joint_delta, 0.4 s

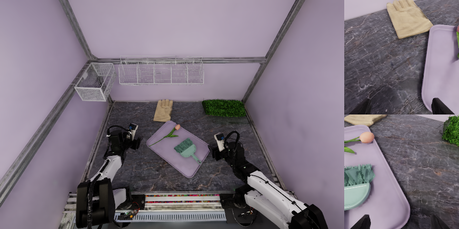R joints 21 48 18 0 -2 -4, 275 -196 114, 79 34 -51, 41 -91 3, 65. L joints 8 68 28 7 25 20, 341 277 117, 79 -33 -51, -41 -91 -6, 65. Camera -121 64 888, 64 -1 -77, -1 -100 0

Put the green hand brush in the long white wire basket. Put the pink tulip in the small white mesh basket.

R709432510335596583485 L512520581251646718485
